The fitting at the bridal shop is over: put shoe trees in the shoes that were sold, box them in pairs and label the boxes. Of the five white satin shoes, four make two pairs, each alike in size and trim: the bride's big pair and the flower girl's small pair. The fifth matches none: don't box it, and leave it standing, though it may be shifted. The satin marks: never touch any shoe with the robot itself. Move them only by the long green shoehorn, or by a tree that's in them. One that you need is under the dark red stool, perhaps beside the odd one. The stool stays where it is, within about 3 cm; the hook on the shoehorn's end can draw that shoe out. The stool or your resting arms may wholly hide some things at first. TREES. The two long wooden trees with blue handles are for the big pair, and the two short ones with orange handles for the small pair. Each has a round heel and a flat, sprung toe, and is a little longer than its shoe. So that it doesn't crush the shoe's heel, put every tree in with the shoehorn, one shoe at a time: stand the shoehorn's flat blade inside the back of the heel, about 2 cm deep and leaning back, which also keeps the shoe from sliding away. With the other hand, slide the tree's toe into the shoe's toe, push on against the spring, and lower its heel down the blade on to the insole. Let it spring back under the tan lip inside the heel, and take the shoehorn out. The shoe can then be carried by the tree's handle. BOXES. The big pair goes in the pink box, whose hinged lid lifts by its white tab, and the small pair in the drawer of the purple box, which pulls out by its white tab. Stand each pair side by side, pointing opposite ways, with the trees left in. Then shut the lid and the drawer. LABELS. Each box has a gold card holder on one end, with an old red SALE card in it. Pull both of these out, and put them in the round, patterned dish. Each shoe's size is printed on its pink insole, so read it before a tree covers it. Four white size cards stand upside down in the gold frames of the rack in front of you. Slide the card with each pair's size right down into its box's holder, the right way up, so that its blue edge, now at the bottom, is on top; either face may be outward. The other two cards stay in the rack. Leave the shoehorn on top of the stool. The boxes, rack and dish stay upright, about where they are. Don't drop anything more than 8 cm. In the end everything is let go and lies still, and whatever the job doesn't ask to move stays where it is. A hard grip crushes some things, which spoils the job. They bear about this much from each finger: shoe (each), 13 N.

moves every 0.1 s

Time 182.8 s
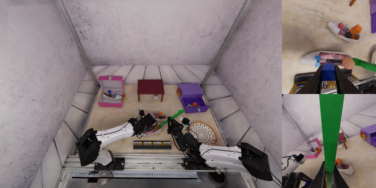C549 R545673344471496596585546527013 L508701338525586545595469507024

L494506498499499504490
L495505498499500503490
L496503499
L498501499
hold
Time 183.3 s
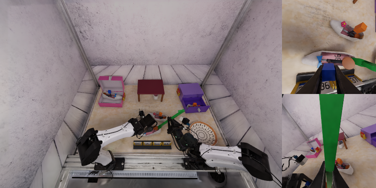C549 R545673344471496596585546528013 L506702337522587543596471508024

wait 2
L500502500500498504490
L500504500501497507490
L502504501501497508490
L505499502502498506490
L505497502502499503490
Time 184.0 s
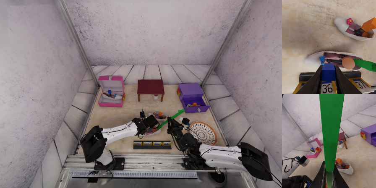C549 R545673344471496596585546528013 L506705337513589543598481509024

L503497501
L501499501501499501490
L501500501
L498500501
L496500501
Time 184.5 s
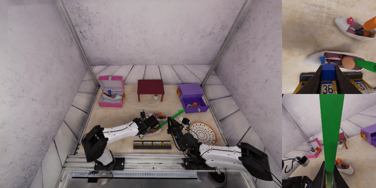C549 R545673344471496596585546528013 L505706337511590543598483509024

L496501500501499501490
L496502500501499502490
L495505498499499508490
L493509496498499515490
L500509498498499517490
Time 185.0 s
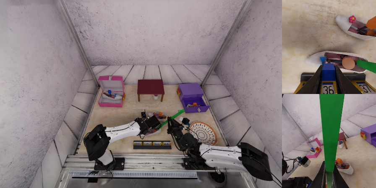C549 R545673344471496596585546528013 L506707337506590542599489509024

L506508500499498517490
L511502501500497511490
L515497502501497505490
L518493502502498500490
L515495501
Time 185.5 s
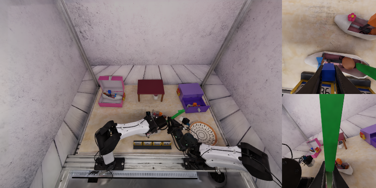C549 R545673344471496596585545527013 L509708338495591542600501510024

L514495501
L514495501501499497490
L514495500501500497490
L512496500501500497490
L509496499501499497490
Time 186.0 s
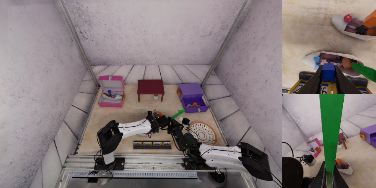C549 R545673344471496596585545527013 L512707338495590542600502509024

L507499498500499498490
L505502497499500500490
L505501497
L505502496
L505503496
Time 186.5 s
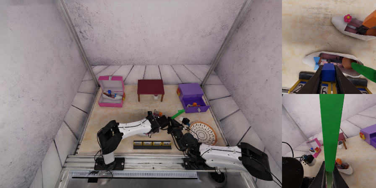C549 R545673344472496596585545527013 L512707338494590542600502510024

L507500498500500499490
L509498500501499497490
L509498500
L509498500
L509498500
L509498500
L508498500
L506498500
L505499500
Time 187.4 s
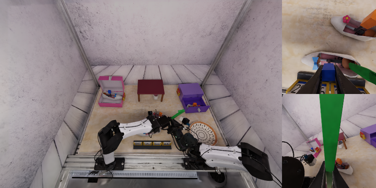C549 R545673344471496596585545527013 L514707339495590543599500511024

L503499501
L502499501
hold
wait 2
R505491500499501498490 L501499500
R509482499498500497490 L500499500
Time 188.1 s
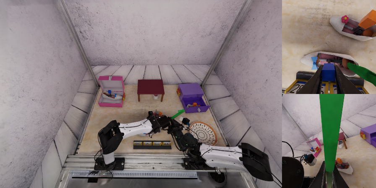C549 R545673343471497596585545527013 L514706338496590543599500510024

R516470499498499497490
R520463500499497498490
R518467500498495497490
R501473512497488495490 L495487499499500502490
R485476523497481494490 L492474499499500503490
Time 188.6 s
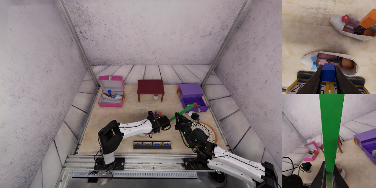C549 R556662347474500597588542523013 L513706338494590542599502510024

R477480523498480495490 L492471499499500503490
R473482524498480496490 L491466508500501500490
R474479526500481496490 L487465515501503498490
R479473534501484496490 L485460520501504496490
R484468523504488500490 L492464515502504495490
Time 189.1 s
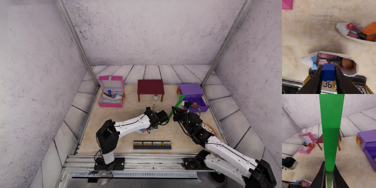C549 R554667360466518592591531527013 L508698341489591540599507511024

R479467522505485499490 L491466517502507494490
R477467525505484498490 L486470519501509495490
R477469535504484495490 L479470525501509496490
R480470538503485495490 L476470528502507495490
R481470537503486495490 L478471528502507494490
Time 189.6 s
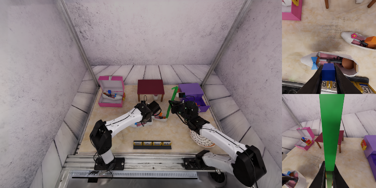C549 R550667375458529586591522536013 L497690350491591540600507507024

R483471538502487495490 L479472529503506493490
R485473526504490498490 L489475522503505493490
R485476526503489498490 L489475522504506493490
R484478528501489497490 L487475525504507493490
R483476539500488495490 L481474530504506493490
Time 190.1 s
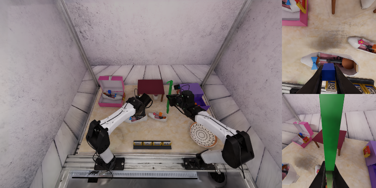C549 R547667388455539580589515543013 L487687359492593537600507505024

R485475528502490497490 L487475525505505493490
R485476527502490498490 L489475525506506493490
R485478529502490497490 L488476526506507493490
R484475541501489497490 L483475531506507493490
R487476530503491499490 L486477528506505494490
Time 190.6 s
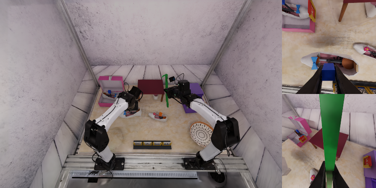C549 R544665402453548574587509549013 L475682368494593537600505505024

R487479527501490498490 L488479528506506495490
R486482527499489496490 L488483529505507495490
R483480538499488495490 L482484534504507495490
R487484527500491497490 L486487529504505495490
R489489516499492498490 L486487529505506496490
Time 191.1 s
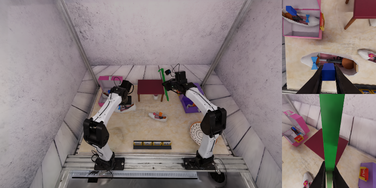C549 R542664414452556568583503556013 L465679377495592538600504504024

R490492509498492499490 L486487529504507496490
R488487515499492499490 L481485535505507496490
R490486513501494501490 L485486530505505496490
R490486511502495502490 L485487529505506496490
R490485511502495503490 L485487529505507496490
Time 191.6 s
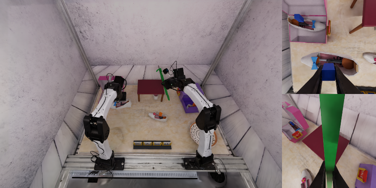C549 R541666418453562563580501560013 L456678384496593537600503502024

R488480516504495503490 L480486536505507496490
R489480514504496504490 L484488529505505496490
R490481511505496504490 L484489529505505497490
R490481511505496505490 L484490528504506497490
R489478514507496505490 L478489535505506496490
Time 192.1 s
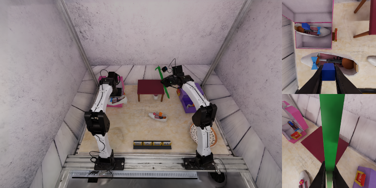C549 R540664422452563562579499561013 L445676395498593537600502499024

R490485514506496505490 L472492539506506496490
R490494510505496505490 L471495537505506497490
R491500508504497505490 L476496536505507497490
R491499507504497505490 L480500535506506497490
R491494507505497506490 L483503531506505497490
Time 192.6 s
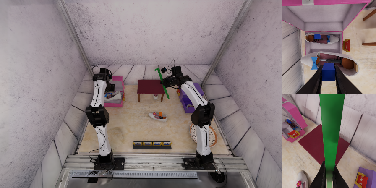C549 R539668424453564560578499562013 L431678407498593537600502498024

R490486508507497506490 L486504527506504497490
R490484508507497507490 L488502525506503497490
R491483507507498507490 L495497521507503497490
R491483507507498507490 L500492516507503497490
R491481506507498506490 L504489513508503497490
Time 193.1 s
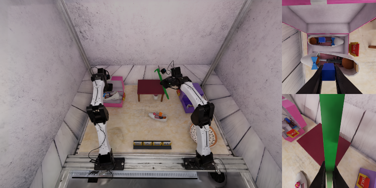C549 R539671424453565560578499562013 L426682411499593537600502498024

R491477506507498507490 L505493512508503497490
R491475507508498507490 L504498511508503498490
R491475507508498507490 L504498510509503498490
R492477506507498506490 L504486511512503498490
R494480504505499505490 L503472515516503498490
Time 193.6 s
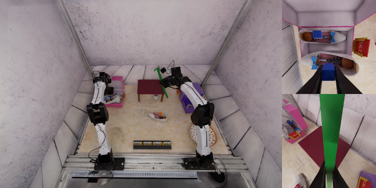C549 R538669425450561561577499564013 L426693409500596529600501497024

R496484502504499504490 L503467515517502498490
R498488501503500502490 L503470512515502498490
R500494500 L503475509512502498490
R501497499 L503476511512502498490
R501497499 L503475512512502498490
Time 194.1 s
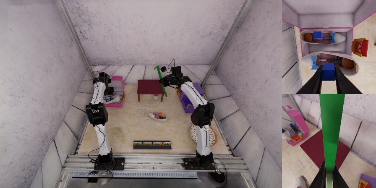C549 R537666426448558563577500564013 L426692409500595532600501497024

R501497499 L503473512512502498490
R501497499 L503471512512502498490
R501498499 L503471512512502498490
R501498499 L503471512512502498490
R501498499 L503473511511502498490
